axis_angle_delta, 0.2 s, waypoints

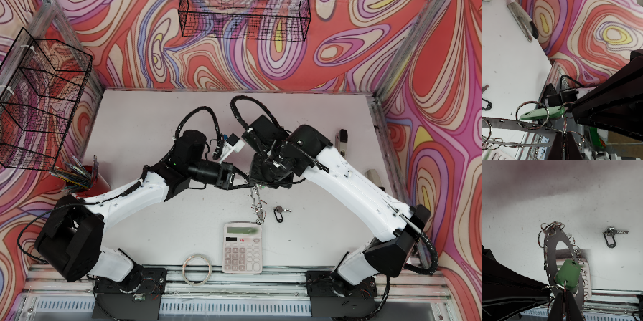R 220 -66 242, 21 19 -96, -15 -96 -22, 2. L 218 -32 223, -14 -97 -22, -41 -14 90, 1. Camera -123 -5 932, 50 0 -87, 1 -100 1

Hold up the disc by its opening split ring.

right position: -0.2 -0.7 -0.5; rotation: -0.96 0.23 -0.17 1.8; gripper: 0.0
left position: -0.1 0.0 0.3; rotation: -0.25 -0.78 0.57 1.2; gripper: 0.0
